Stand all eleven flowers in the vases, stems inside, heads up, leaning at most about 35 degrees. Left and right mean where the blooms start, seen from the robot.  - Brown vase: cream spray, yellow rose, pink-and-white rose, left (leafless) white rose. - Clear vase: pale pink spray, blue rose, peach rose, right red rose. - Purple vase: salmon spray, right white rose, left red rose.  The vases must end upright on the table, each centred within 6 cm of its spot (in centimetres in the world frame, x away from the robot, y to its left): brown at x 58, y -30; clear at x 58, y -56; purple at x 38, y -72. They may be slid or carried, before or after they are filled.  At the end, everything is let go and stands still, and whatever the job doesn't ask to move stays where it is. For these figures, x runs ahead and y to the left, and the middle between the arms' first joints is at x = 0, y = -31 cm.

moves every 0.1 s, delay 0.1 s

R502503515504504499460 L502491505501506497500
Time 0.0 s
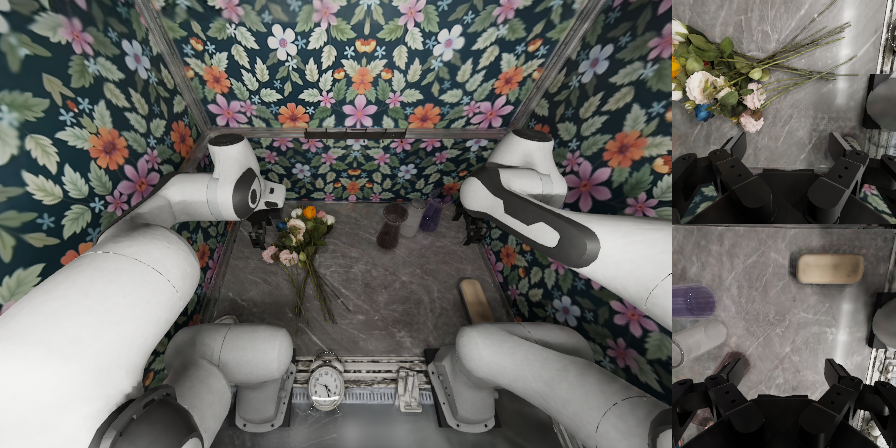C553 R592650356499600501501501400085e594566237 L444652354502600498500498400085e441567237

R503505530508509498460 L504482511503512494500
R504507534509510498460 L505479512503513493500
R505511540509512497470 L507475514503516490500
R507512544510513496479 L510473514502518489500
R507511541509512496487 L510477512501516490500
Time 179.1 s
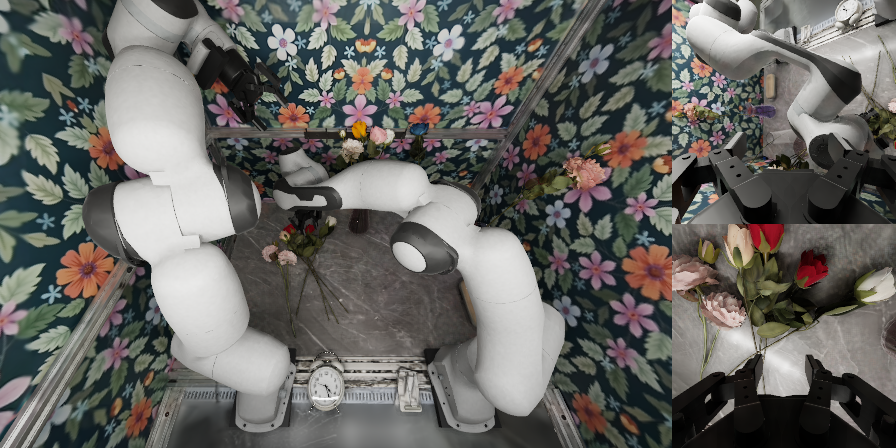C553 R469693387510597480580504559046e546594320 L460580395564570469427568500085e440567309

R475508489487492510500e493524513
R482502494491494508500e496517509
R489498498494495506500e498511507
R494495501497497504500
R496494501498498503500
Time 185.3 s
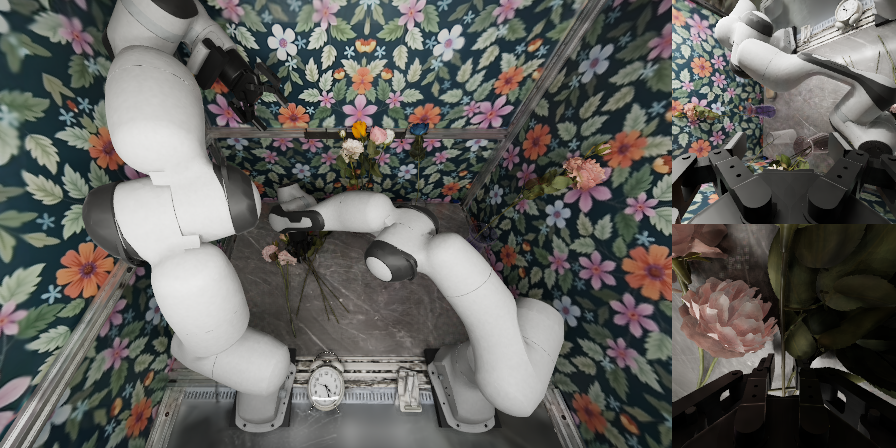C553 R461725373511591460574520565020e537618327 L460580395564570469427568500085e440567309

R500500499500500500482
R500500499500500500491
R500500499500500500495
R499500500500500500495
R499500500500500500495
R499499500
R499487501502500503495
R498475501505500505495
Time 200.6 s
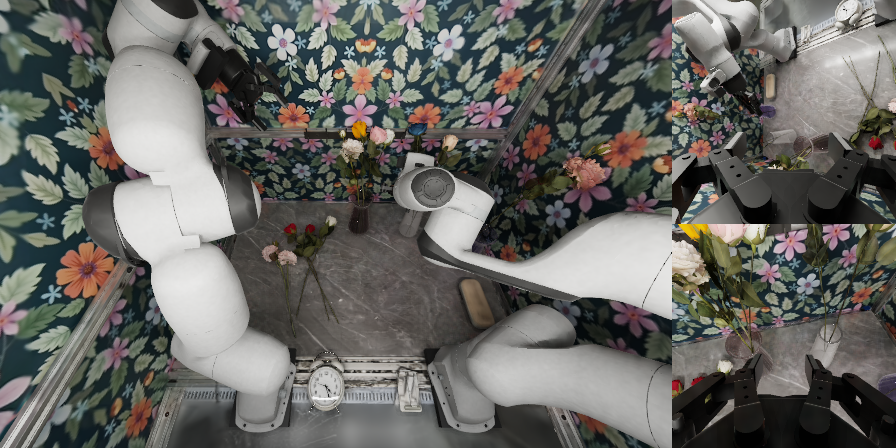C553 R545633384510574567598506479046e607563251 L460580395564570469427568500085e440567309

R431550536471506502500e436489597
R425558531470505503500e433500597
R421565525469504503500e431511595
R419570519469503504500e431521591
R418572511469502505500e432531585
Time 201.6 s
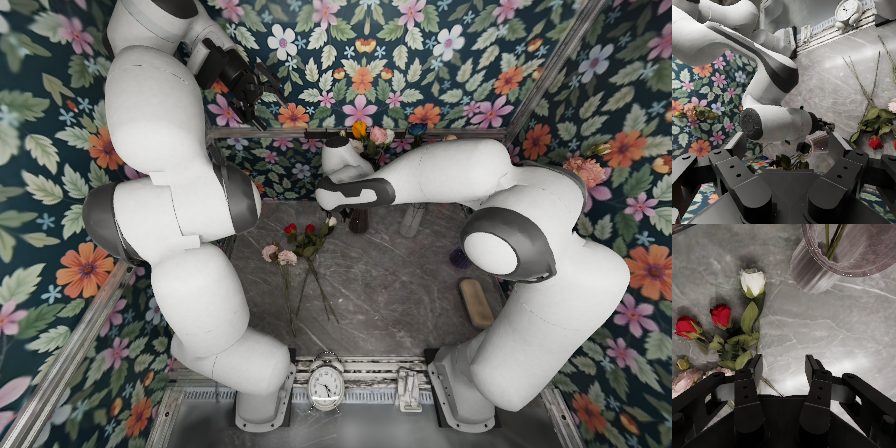C553 R495680391499600498594500465046e567571307 L460580395564570469427568500085e440567309

R450542490482499506500e467541535
R460531492486498505500e475534526
R471519495490498504500e483525518
R482507499494498503500e490515510
R490500500497498502500
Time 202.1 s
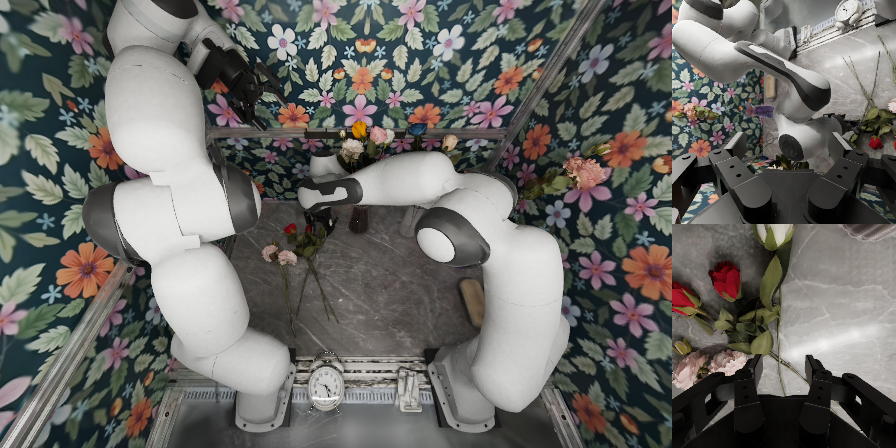C553 R480696387493597479594499465046e556583318 L460580395564570469427568500085e440567309

R494496501
R496495500
R497496499
R498497499
R499498499
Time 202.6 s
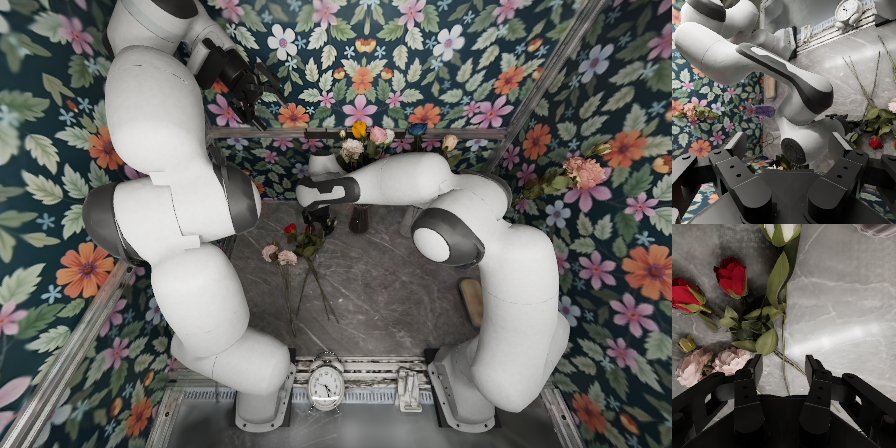C553 R478696388491597477594500465046e555585319 L460580395564570469427568500085e440567309

hold
hold
hold
hold
R499516498496500501480
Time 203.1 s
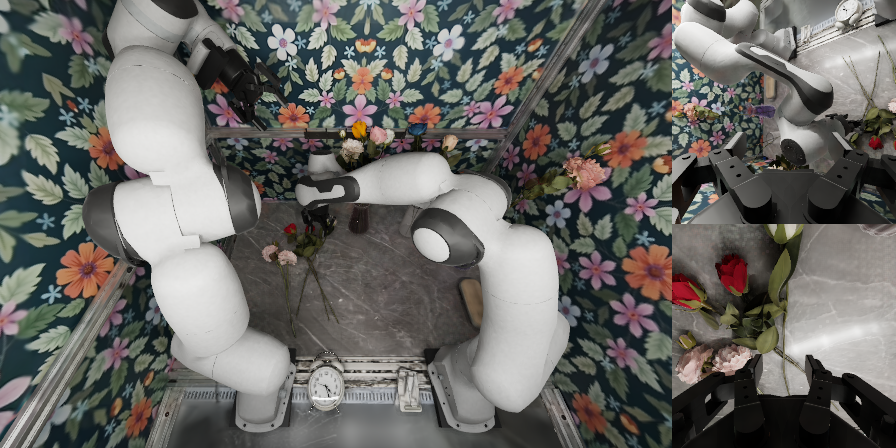C553 R478695387491597476594500466046e555586320 L460580395564570469427568500085e440567309

R498530496492500502480
R497534496491500502484
R497542497490500503493
R496544498489501504500
R495536498490501504500
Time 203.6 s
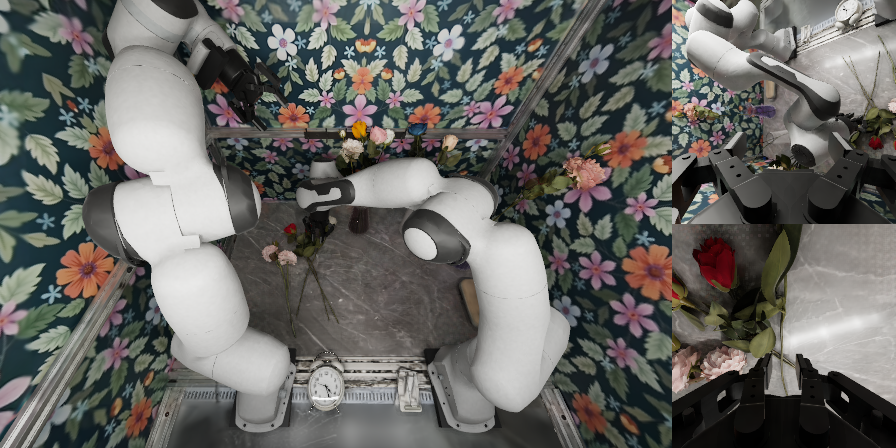C553 R477706385490594468594499467026e553591323 L460580395564570469427568500085e440567309

R494532498491501504500
R493527497492500504500
R493522496493500504500
R494514498495500503500
R495511498497501502500
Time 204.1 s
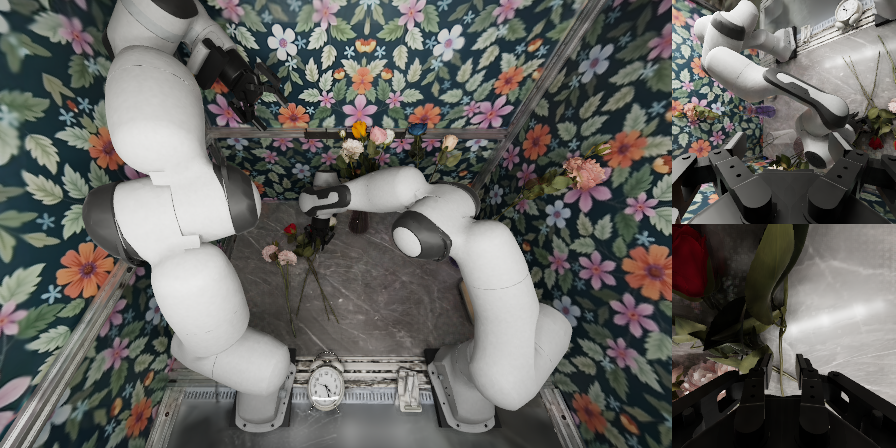C553 R477718383487590459594498467026e551600329 L460580395564570469427568500085e440567309

R495508497
R495507496
R495506496
R495507497
R496508498
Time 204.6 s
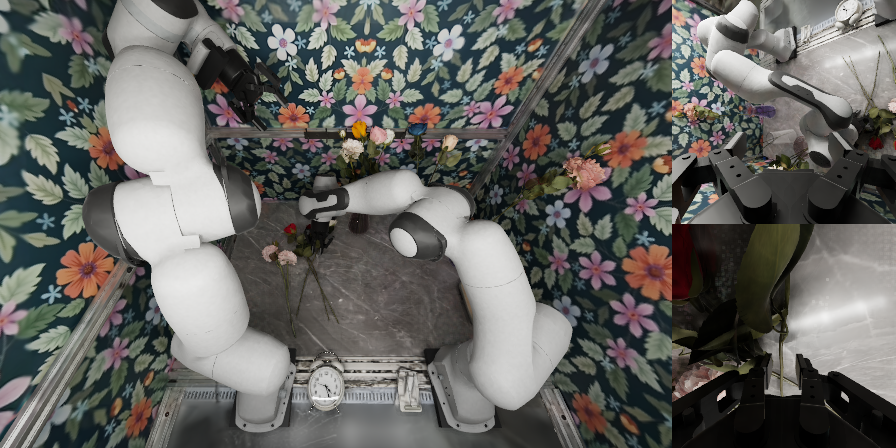C553 R476722381487589456594497467026e550603331 L460580395564570469427568500085e440567309

R495509498
R495508499
R495506500501501502500
R495504502502501503500
R495502503502501503500
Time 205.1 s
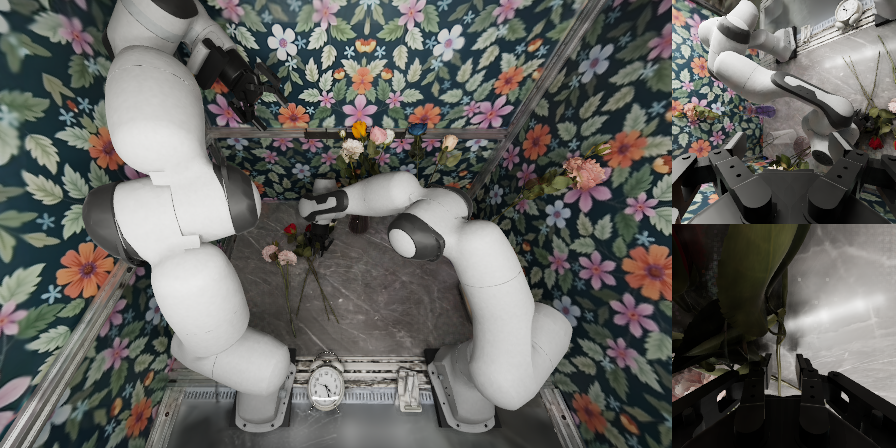C553 R476725380488588455595496468026e550604331 L460580395564570469427568500085e440567309

R495501503502502503500
R495501503502502502500
R497501502
hold
hold
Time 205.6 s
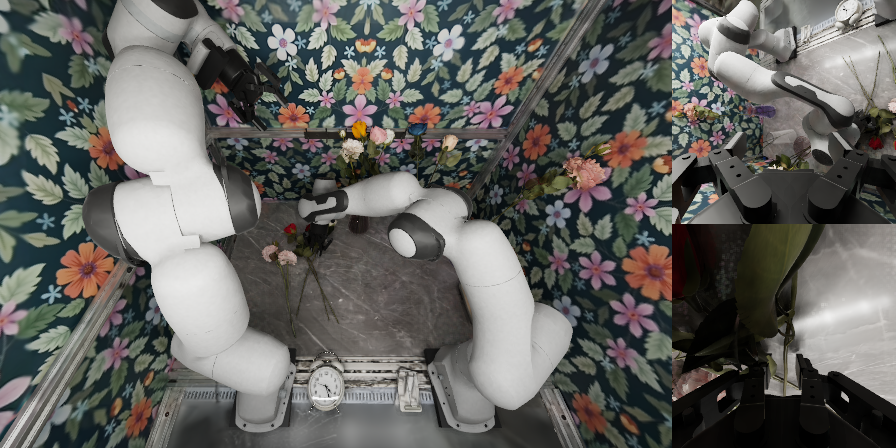C553 R474725381486589456594499467026e550604331 L460580395564570469427568500085e440567309

R502501499
R502500498
R502500498
R501499498
R501499499
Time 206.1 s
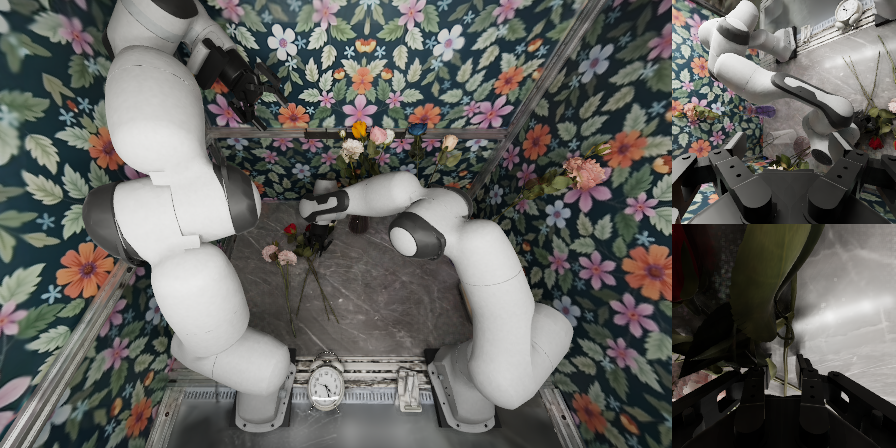C553 R474725381485589456594500466026e550604332 L460580395564570469427568500085e440567309

R501498500
R501498500
R502498500
R502498500
R502498500
R502498500
R502498500
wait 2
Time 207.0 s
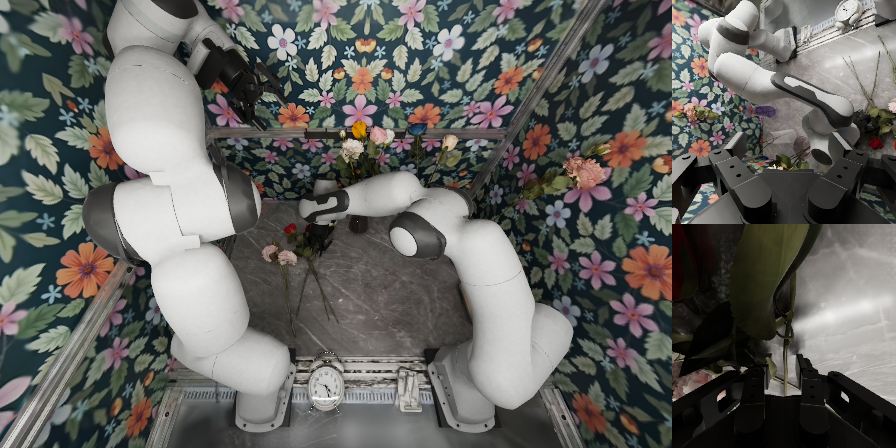C553 R474725381485589457594499466026e550604332 L460580395564570469427568500085e440567309

hold
hold
hold
hold
hold
R500501501500500500474
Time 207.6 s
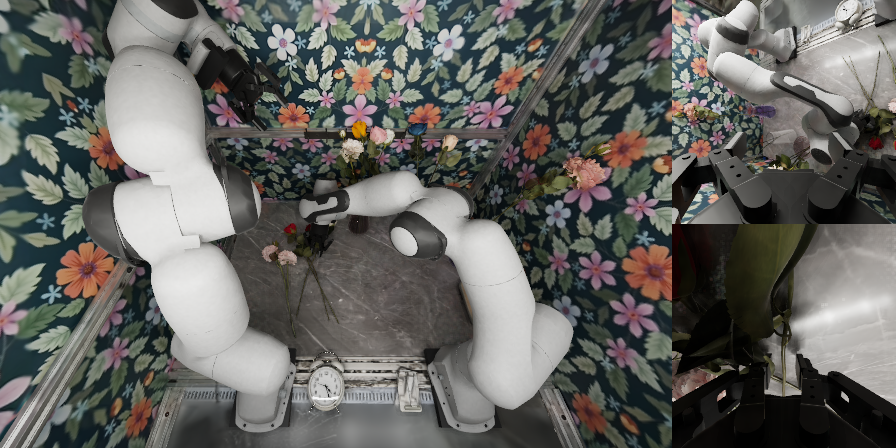C553 R475725380485589457594499466026e551604331 L460580395564570469427568500085e440567309

R499501501500500500474
R499501500500500500477
R499502500500500500486
R499501500500500500494
R499501501500500500495
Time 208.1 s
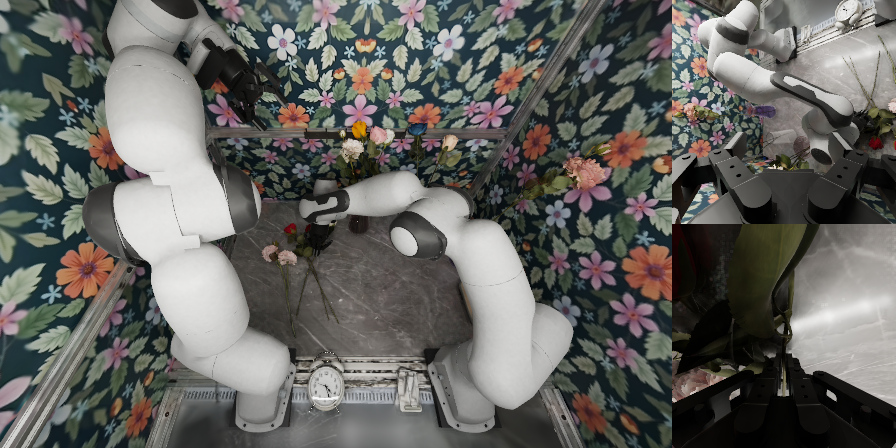C553 R475725380485589457594499466005e551603331 L460580395564570469427568500085e440567309

R500501501500500500495
R500500501
R500489503504500499495
R501477505508500498495
R498464504512498497495
R496454501514497497495
R490445495516494496495
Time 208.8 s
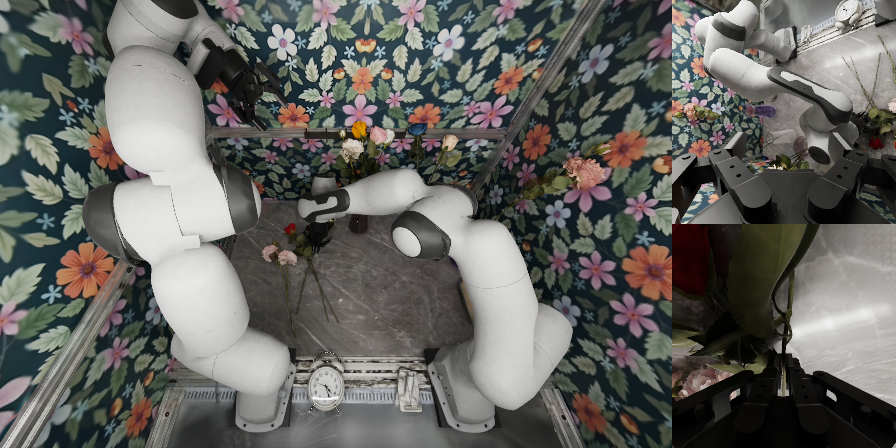C553 R474720383487592463594500467005e551599329 L460580395564570469427568500085e440567309

R485441491518492496495
R488440488518492495495
R493441486518492495495
R516446488516496495495
R537450490515500495495
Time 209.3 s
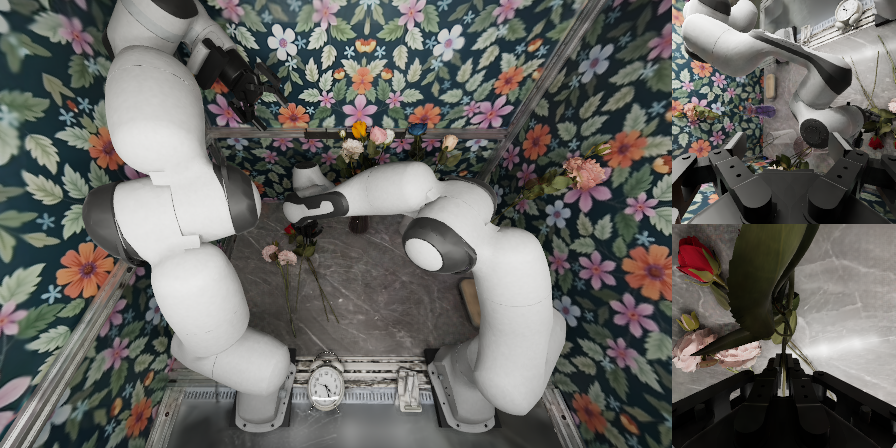C553 R468698380495599484597501477005e552585316 L460580395564570469427568500085e440567309

R558455492513504494495
R571456491512507494495
R575457489512508494495
R575456486512509495495
R573456484512509496495
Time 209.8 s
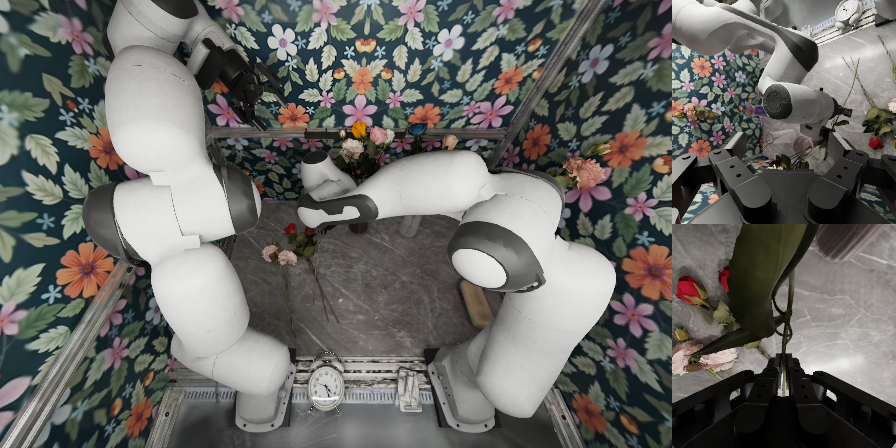C553 R487681380503600501596497471005e563570302 L460580395564570469427568500085e440567309

R571455483512508496495
R571455484511508496495
R570455484511508496495
R571455485511508495495
R572455485511509495495
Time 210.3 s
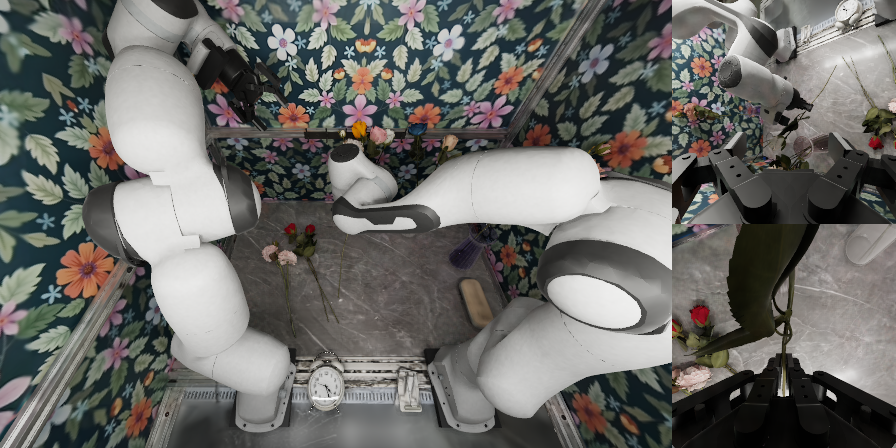C553 R512665377511598516592496461005e582560286 L460580395564570469427568500085e440567309

R574454485511509494495
R575453486511509494495
R575453487511509494495
R575453488511510494495
R575454490511510494495
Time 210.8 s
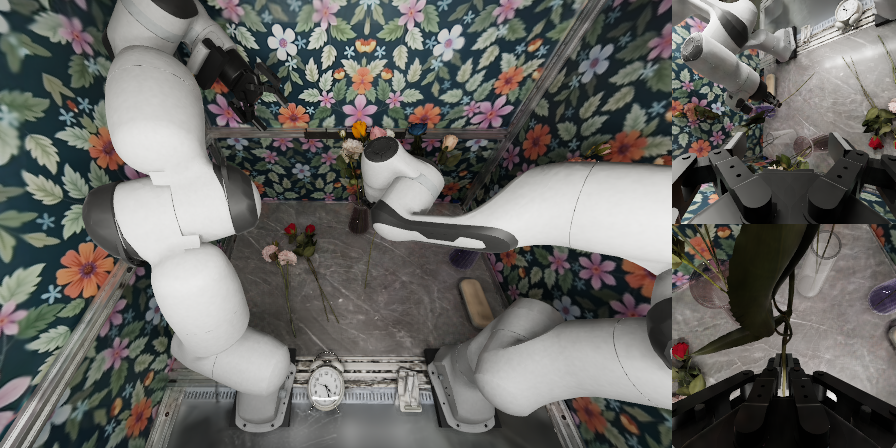C553 R537649374519594528588496452005e601558268 L460580395564570469427568500085e440567309

R575455491512510493495
R567460493511509494495
R559465493510509494495
R550470494508508495495
R538477495506506495495
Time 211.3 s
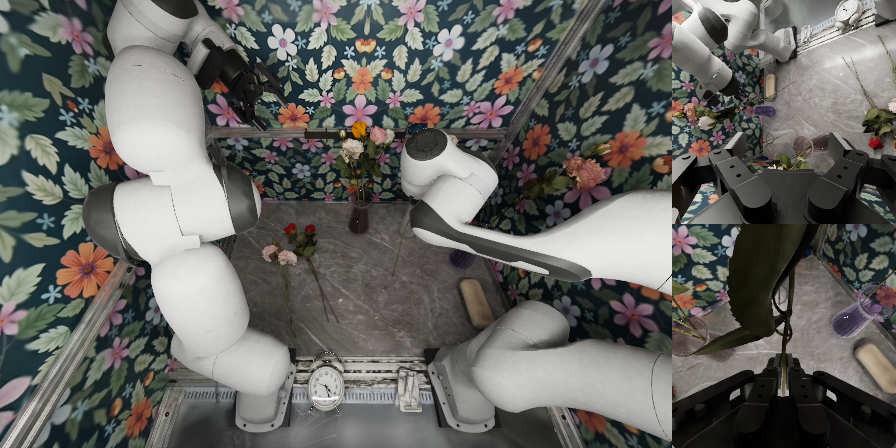C553 R561635373528588539582499443005e613563252 L460580395564570469427568500085e440567309

R533480496505505495495
R529482496505505496495
R527483497504505496495
R525484496503505496495
R522486496503504496495
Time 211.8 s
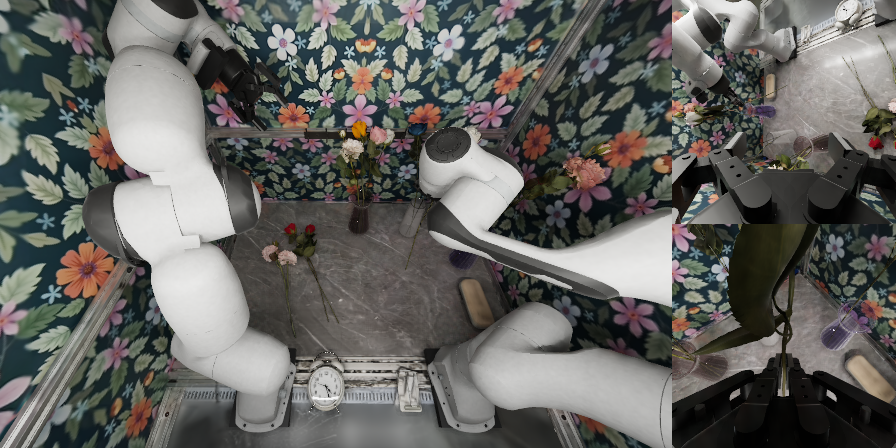C553 R571629372533584543579500439005e616566245 L460580395564570469427568500085e440567309

R519487497502504496495
R517488497502504497495
R516489497502504497495
R515489497502504497495
R516489497501503497495
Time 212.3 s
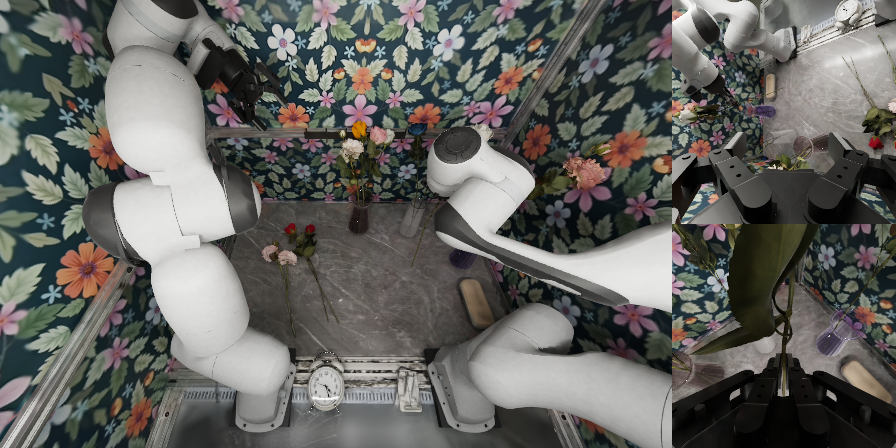C553 R576626372535582545578501437005e617567242 L460580395564570469427568500085e440567309

R513490496501503497495
R511491497500503497495
R509493497500502497495
R508494497500502497495
R507494497500502497495
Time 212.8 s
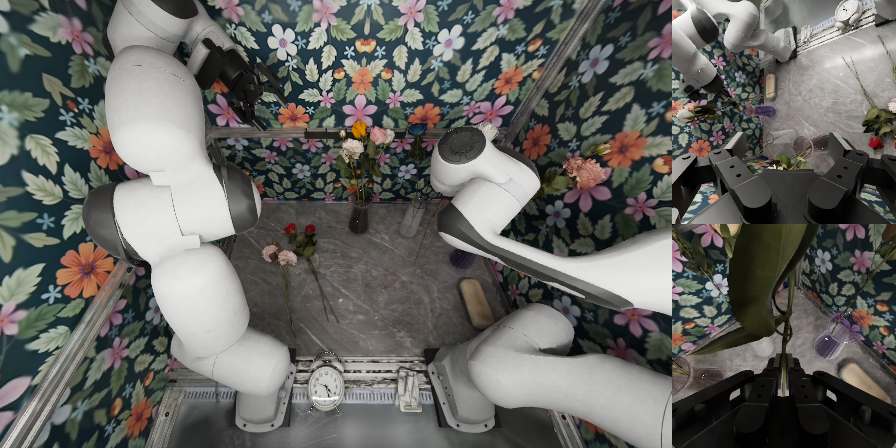C553 R577625372536581546577502437005e617568240 L460580395564570469427568500085e440567309

R507494497500502498495
R506494498
R504495499
R502496500
R500497501
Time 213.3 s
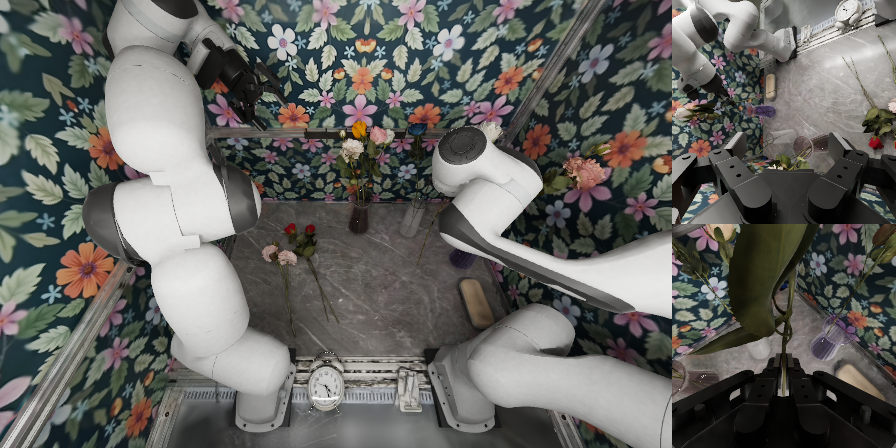C553 R579624371538581545576501435005e617568239 L460580395564570469427568500085e440567309

R499498501
R499499501
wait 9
R512493501502502499495
R526486501504504498495
R538479500507505497495
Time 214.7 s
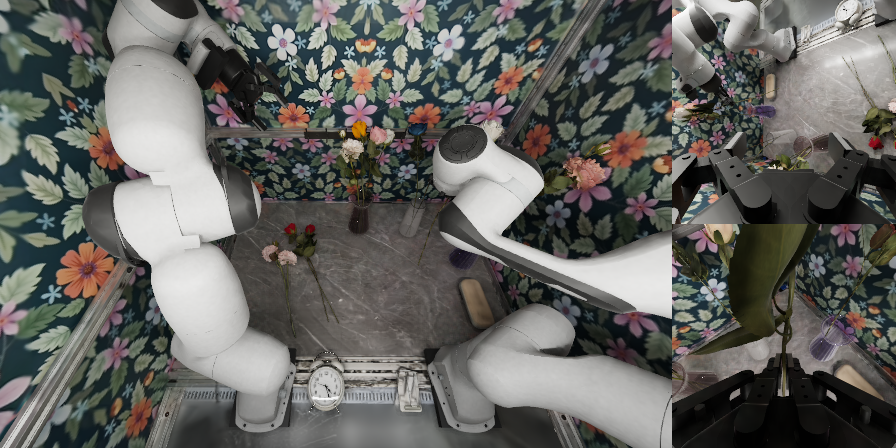C553 R580623371539580545576500435005e617569239 L460580395564570469427568500085e440567309

R534481499506504498495
R537480497507504498495
R539479496508504498495
R544477496509504497495
R535484495507503498495
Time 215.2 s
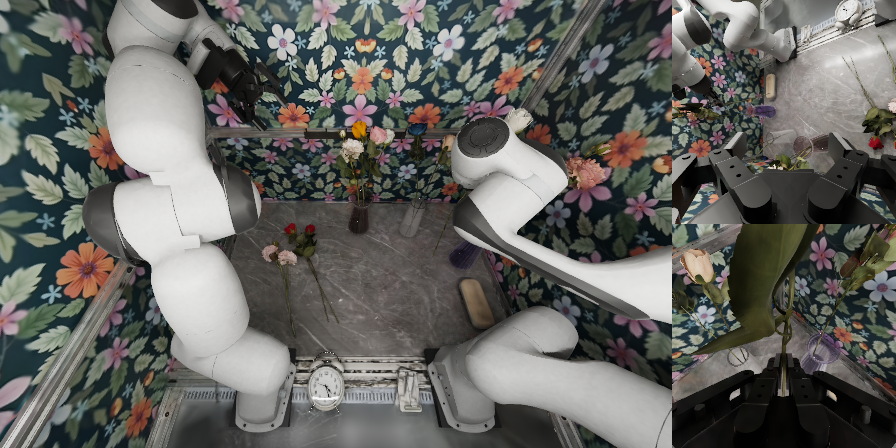C553 R593615372546575548571502430005e616571234 L460580395564570469427568500085e440567309

R536485494508503498495
R538485493508503498495
R543483494509504498495
R534488494507503499495
R534487494508502498495
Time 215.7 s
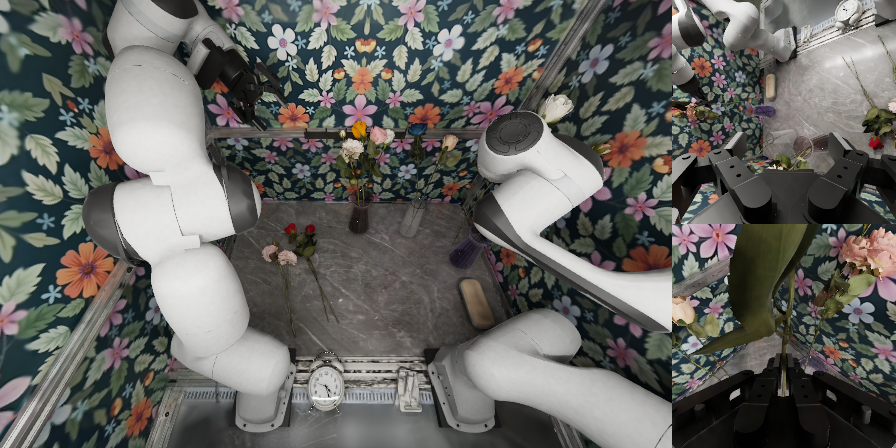C553 R607607372552569550566505425005e616575228 L460580395564570469427568500085e440567309

R535486496509502498495
R539484496510503497495
R531489497508501499495
R532491500509501499495
R534491503509501499495
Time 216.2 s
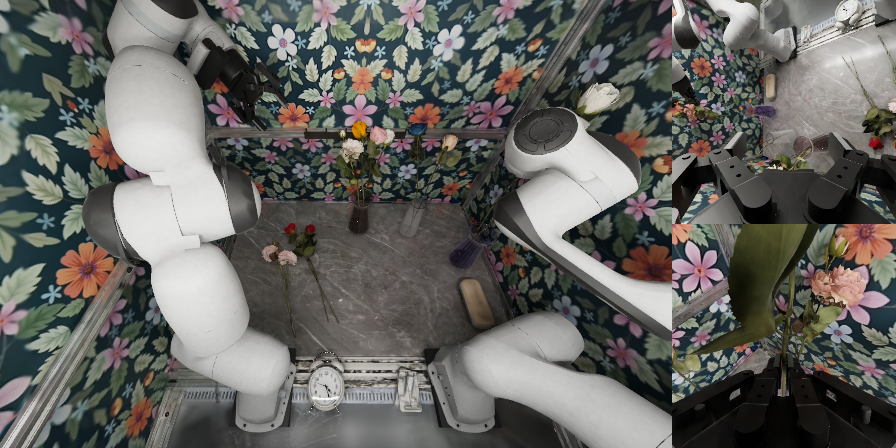C553 R620600370558563551561508421005e615578223 L460580395564570469427568500085e440567309

R531494504509500499495
R528504509507499499495
R524514513506499500495
R518528515505498500495
R513539515504498501495
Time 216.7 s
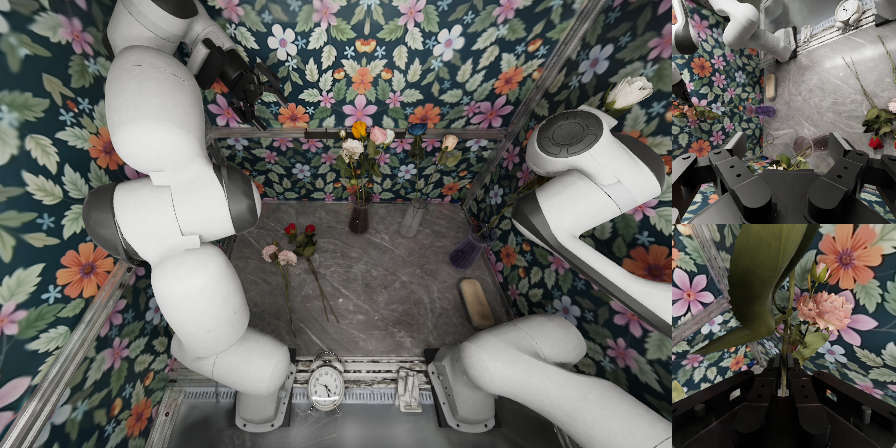C553 R633598372561558553559511420005e614578222 L460580395564570469427568500085e440567309

R505549512503498502495
R500555508503498502495
R496544505504498502495
R495545502504498502495
R494546501504498503495
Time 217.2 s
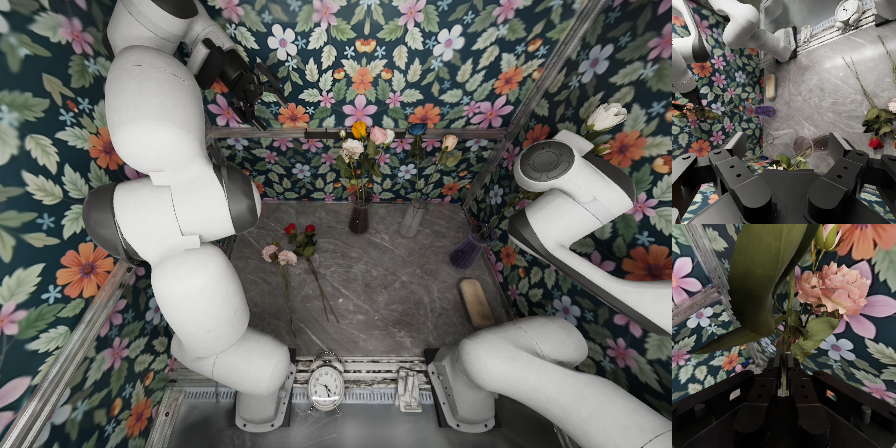C553 R636612375562558553559510420005e612576224 L460580395564570469427568500085e440567309

R495541501504498503495
R494545501503498503495
R494548501503498503495
R494548501503498503495
R494552502501498504495
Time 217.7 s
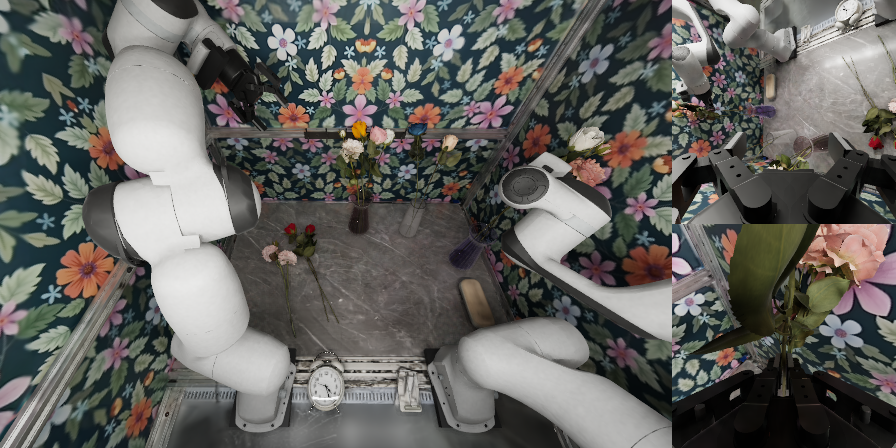C553 R636626375562557553559510420005e610575226 L460580395564570469427568500085e440567309

R495554503500498505495
R495551504499498506495
R496553507498498506495
R496554509496498507495
R496546509497498507495
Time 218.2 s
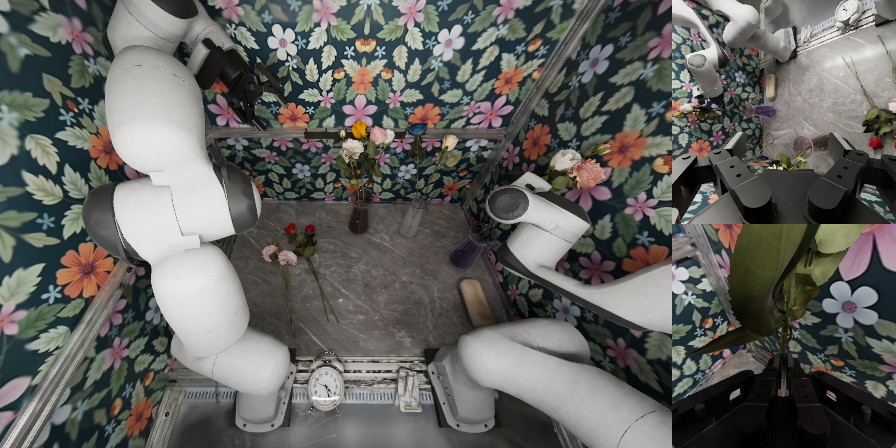C553 R637642376561560551559508420005e609570233 L460580395564570469427568500085e440567309

R496544510496499507495
R496540511496499507495
R496528511498499506517
R495519510500498505517
R494511508502498504515
